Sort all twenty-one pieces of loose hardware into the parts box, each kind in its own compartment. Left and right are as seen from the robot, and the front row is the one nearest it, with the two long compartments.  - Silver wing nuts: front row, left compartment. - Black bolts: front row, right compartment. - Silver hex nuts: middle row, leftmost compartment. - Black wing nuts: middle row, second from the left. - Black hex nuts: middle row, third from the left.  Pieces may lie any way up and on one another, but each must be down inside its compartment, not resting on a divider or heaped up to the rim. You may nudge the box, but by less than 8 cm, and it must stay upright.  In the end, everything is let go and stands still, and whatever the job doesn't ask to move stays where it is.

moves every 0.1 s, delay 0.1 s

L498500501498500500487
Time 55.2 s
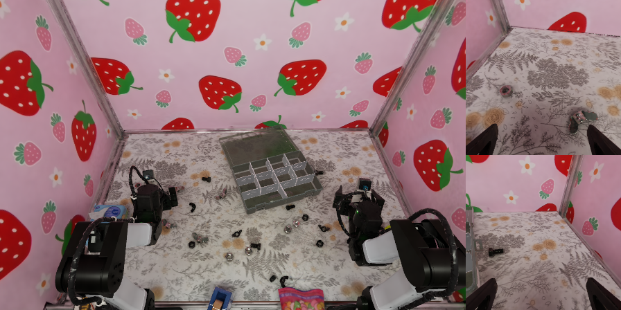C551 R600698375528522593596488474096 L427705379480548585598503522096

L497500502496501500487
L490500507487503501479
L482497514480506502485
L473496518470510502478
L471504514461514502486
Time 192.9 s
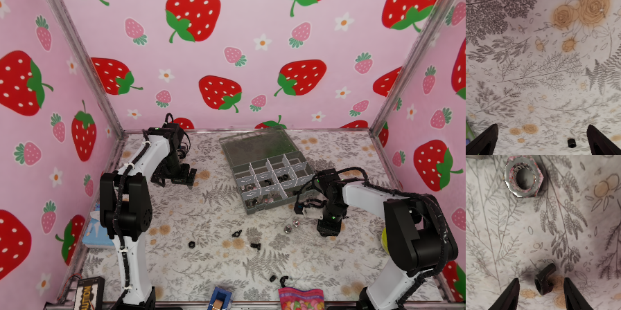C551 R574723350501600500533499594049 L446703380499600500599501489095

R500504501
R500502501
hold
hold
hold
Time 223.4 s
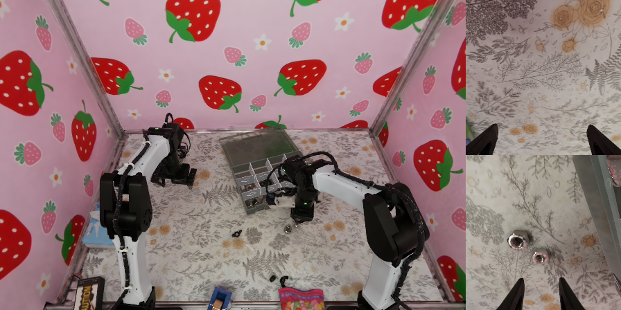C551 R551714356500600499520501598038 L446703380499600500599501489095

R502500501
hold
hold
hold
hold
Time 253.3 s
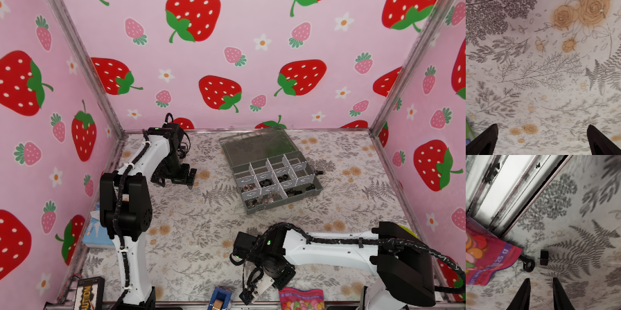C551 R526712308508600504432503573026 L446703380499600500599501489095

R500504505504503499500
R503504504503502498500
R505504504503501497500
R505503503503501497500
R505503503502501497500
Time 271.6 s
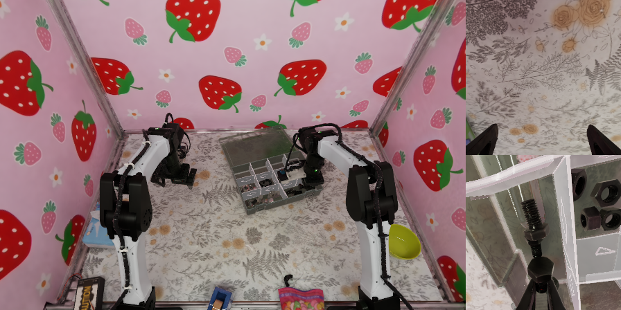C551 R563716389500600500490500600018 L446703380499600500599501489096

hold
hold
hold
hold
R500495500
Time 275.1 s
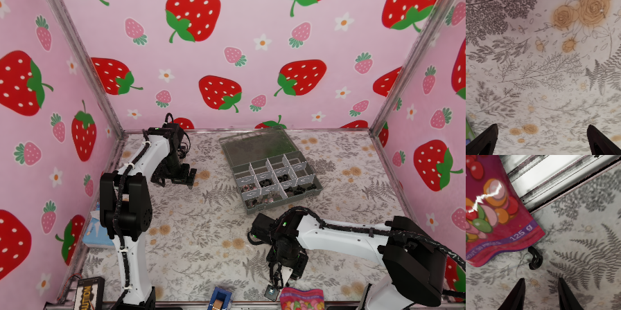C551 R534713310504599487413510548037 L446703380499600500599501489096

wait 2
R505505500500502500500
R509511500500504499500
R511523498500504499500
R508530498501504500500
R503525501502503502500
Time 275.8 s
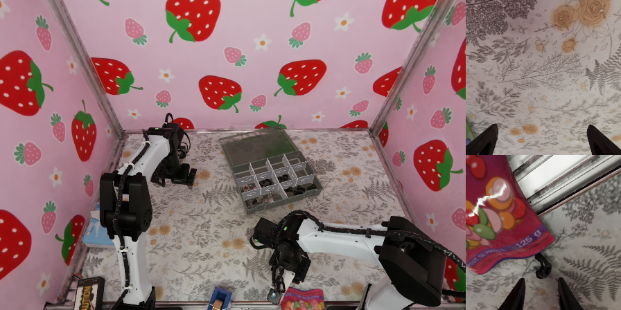C551 R537717309506599486414512549037 L446703380499600500599501489096

R498517504502502502500
R493507507503502504500
R495504506502501502500
R498502504
R499500503
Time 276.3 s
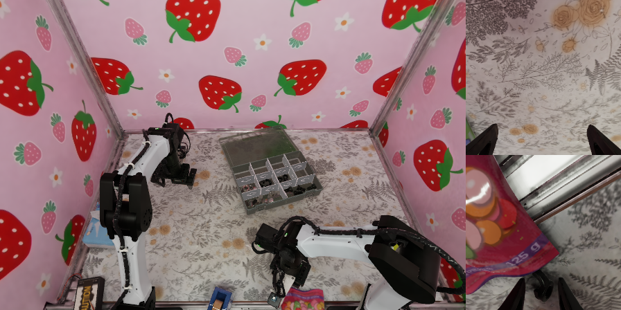C551 R538724308505599486414511550037 L446703380499600500599501489096

R500500503
R500499503
R500499503
R500499503
R500499502
R500499502
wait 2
R500499501501500500464
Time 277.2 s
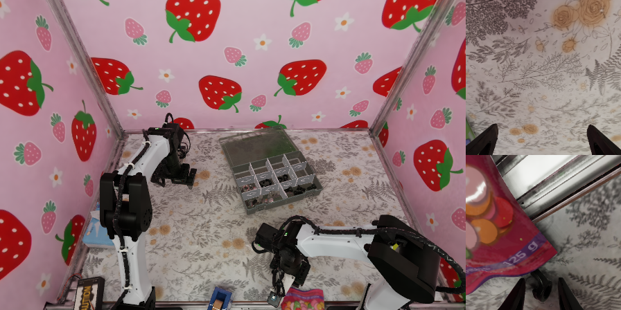C551 R538724308504599486415511551037 L446703380499600500599501489096

R500499501500500500463
R500499501500500500485
R501501500500500500488
R501501500500500500488
R501501500500500500488
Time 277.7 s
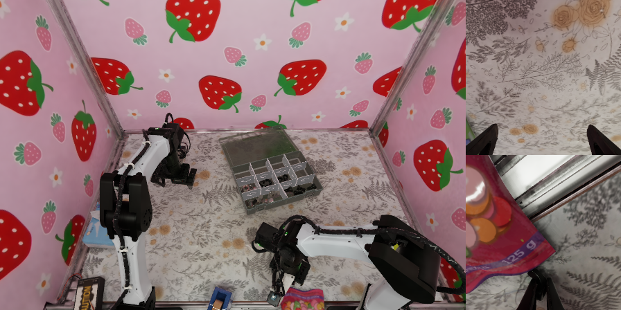C551 R537724309504599487415510551013 L446703380499600500599501489096

R501496501
R501491502
R499471512501502500490
R497452522502504501490
R492439546505509505490
R494437562506513507490
R499455572505516507490
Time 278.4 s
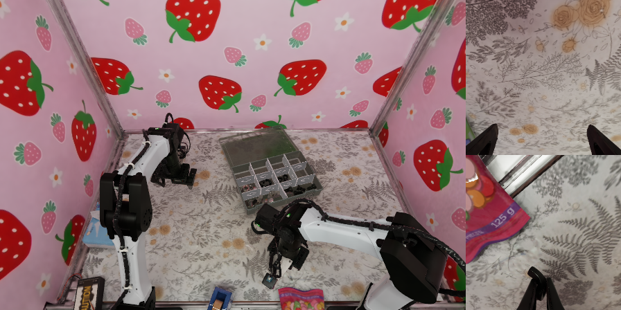C551 R534711320498599490420504560013 L446703380499600500599501489096

R500474574504517507490
R498493573502517507490
R492498574502517510490
R485494580504518515490
R479490586506519519490
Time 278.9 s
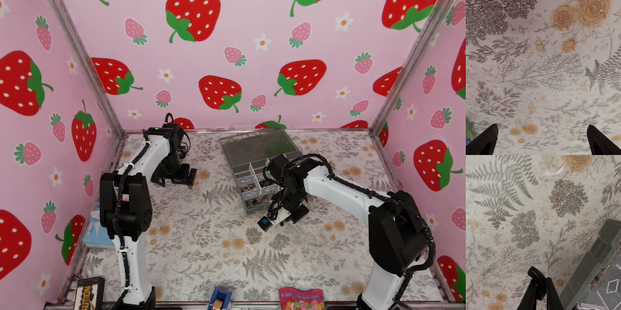C551 R536704352489599498440495580012 L446703380499600500599501489096

R477487589506520521490
R477487589506521522490
R479488577504518520490
R481490565503516517490
R483491542503510513490
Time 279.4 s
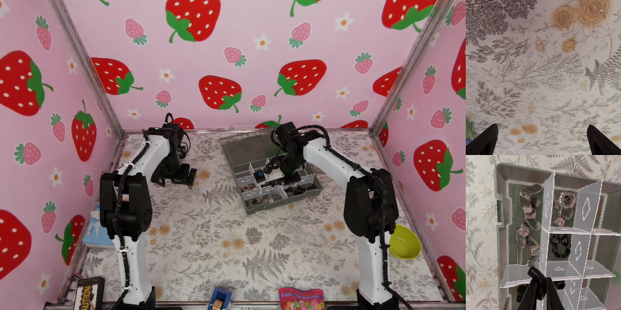C551 R532703387471595511466479592012 L446703380499600500599501489096

R484492524502506510490
R480506509501501507490
R474519505501499506490
R471530505501499505490
R471536504501499504490
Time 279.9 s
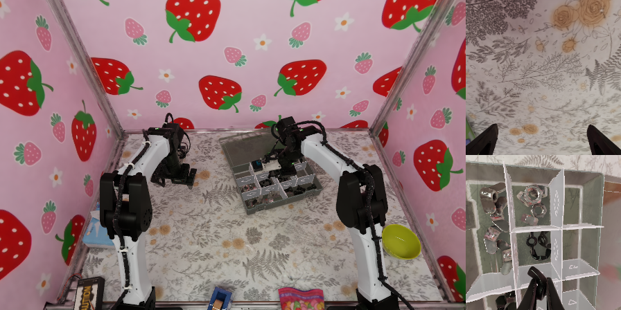C551 R530706395467593513474478594012 L446703380499600500599501489096

R478528500500499503490
R487517499499500502490
R492505501
R492499503502500503490
R491499503502500503490
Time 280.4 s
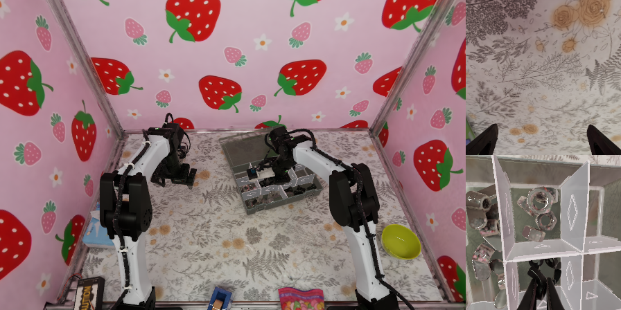C551 R527716393468594510474481595012 L446703380499600500599501489096

R491499502502500503490
R491499502
R492499502
R493498502
R494499501
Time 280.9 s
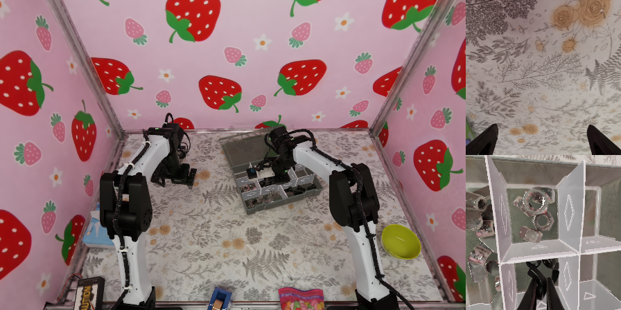C551 R526716394467594511474480595012 L446703380499600500599501489096

R495499499
R495499498
R496499498
R498499499
hold
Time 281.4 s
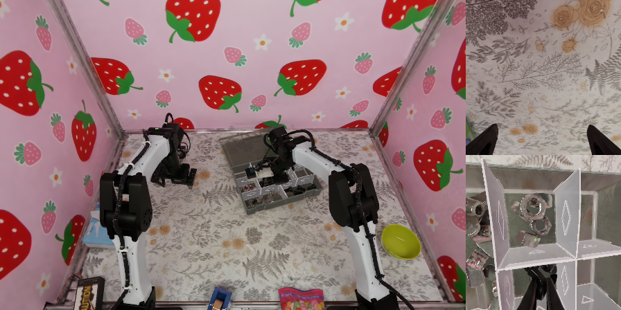C551 R525716394465593512475479594012 L446703380499600500599501489096

hold
hold
R501499500500500499514
R501499500500500499506
hold
hold
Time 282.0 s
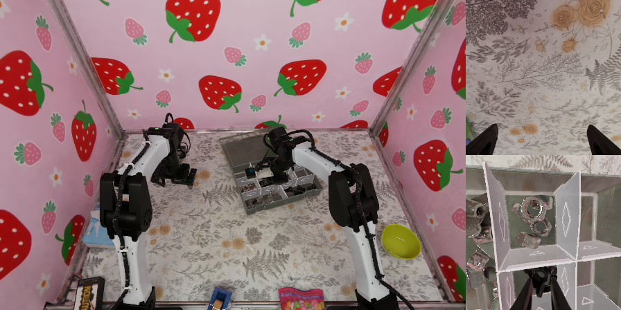C551 R525716394465593511475479594020 L446703380499600500599501489096

hold
hold
hold
R502494500
R504490501
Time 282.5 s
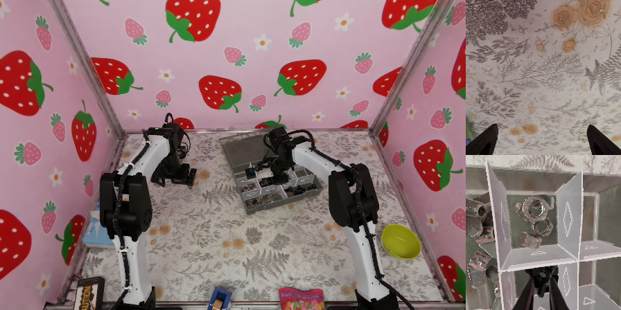C551 R525716394465593511475480595018 L446703380499600500599501489096

R512471499
R520452499501501500500
R538439498498508498500
R556430499496516497500
R577444499492527493500
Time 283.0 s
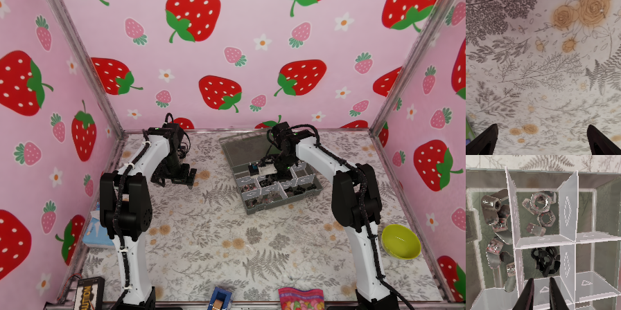C551 R530708393467594508477483596018 L446703380499600500599501489096

R589464495487535490500
R593484492484540487522
R593493491484543485522
R591497493486544484540
R591501495488545484530
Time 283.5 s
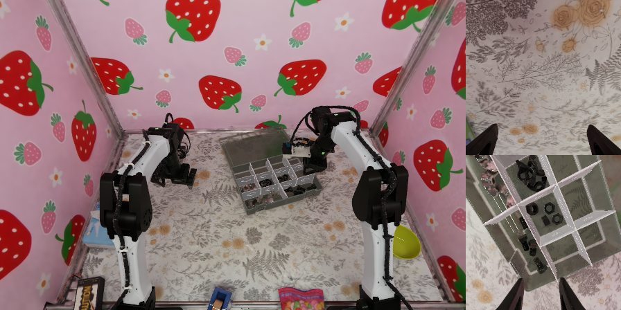C551 R563697395481598507521497598046 L446703380499600500599501489096

R579513495490540485540
R568525495491535486528
R544528495492523490515
R526526495494514493500
R513519497496507495500
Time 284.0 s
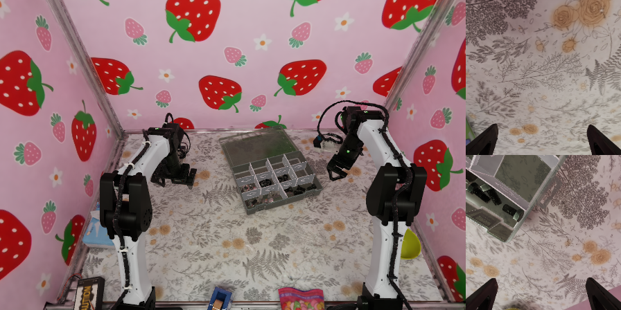C551 R589698394497600503560499580095 L446703380499600500599501489096

R508512498498504497500
R506509499498502497500
R505509499498502498500
R505509498498501498500
R506509498498501498500
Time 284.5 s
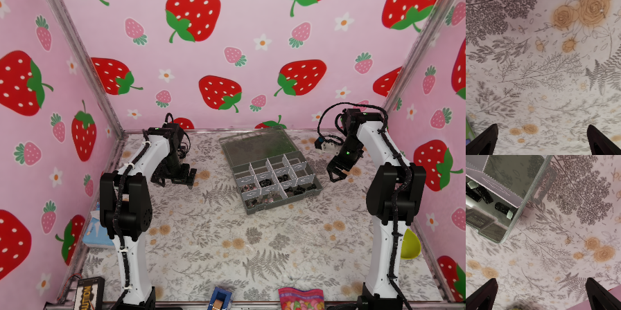C551 R590701394499600502564499577095 L446703380499600500599501489096

R504508498
R502506499
R501503499
hold
hold
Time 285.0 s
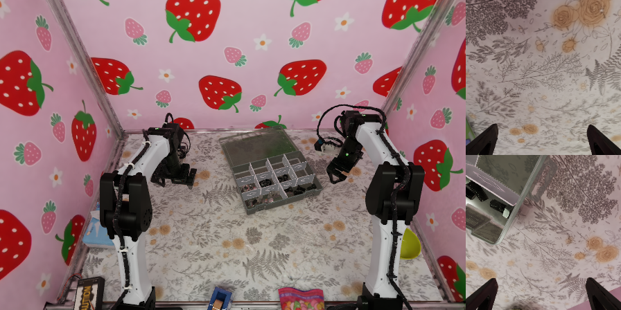C551 R591703394501600500564499577095 L446703380499600500599501489096

hold
hold
hold
hold
hold
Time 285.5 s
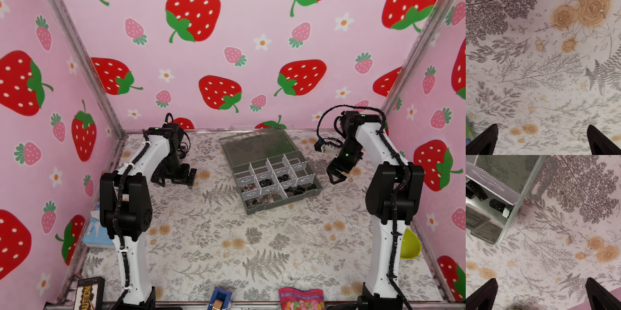C551 R591704394501600500564500577095 L446703380499600500599501489096

hold
hold
hold
hold
hold
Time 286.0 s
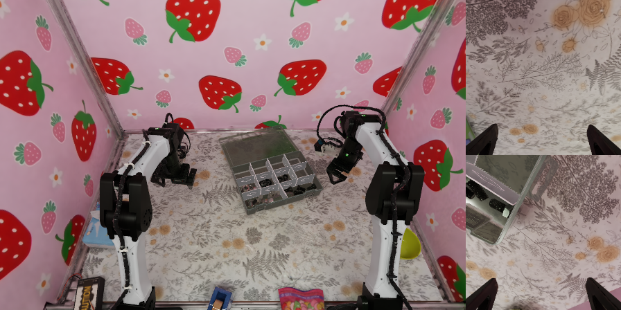C551 R591704394501600500564500577095 L446703380499600500599501489096

hold
hold
hold
hold
hold
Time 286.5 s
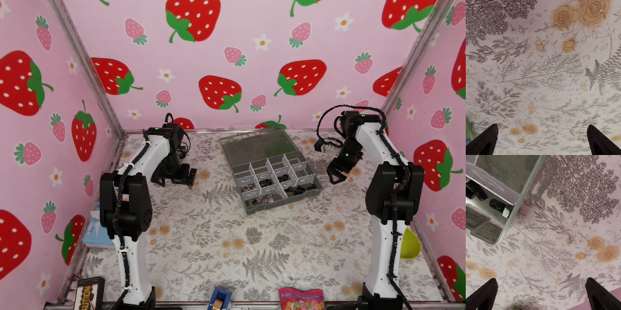C551 R591704394501600500564500577095 L446703380499600500599501489096

done
